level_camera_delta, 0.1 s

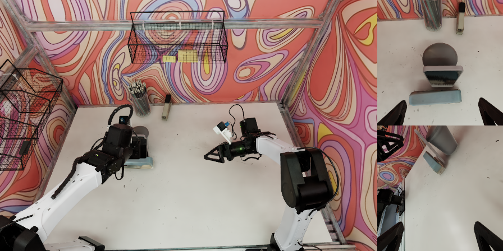R 83 750 457, -91 41 2, 33 71 63, 92. L -222 683 463, -1 67 74, 100 1 0, 92. Camera 864, -1 78 63, 100 1 0

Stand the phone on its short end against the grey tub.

done
